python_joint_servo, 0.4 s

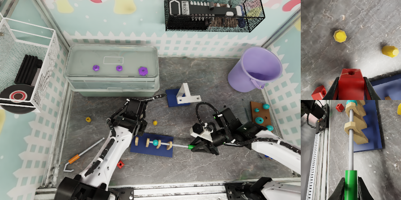R joints 28 90 48 -35 -50 -35, 188 -60 84, -23 74 -63, 87 -13 -47, 19. L joints -19 90 53 -33 4 6, 309 187 45, 29 -17 -94, -43 -90 3, 32. Camera 127 179 750, 40 -8 -91, -4 -100 7
right.servo_j([0.495, 1.563, 0.832, -0.611, -0.873, -0.618])
right.gripper.move(0.019)
left.servo_j([-0.338, 1.578, 0.918, -0.583, 0.074, 0.111])
left.gripper.move(0.032)

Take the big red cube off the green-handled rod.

right.gripper.move(0.000)
left.servo_j([-0.335, 1.609, 0.915, -0.543, 0.033, 0.109])
left.gripper.move(0.000)
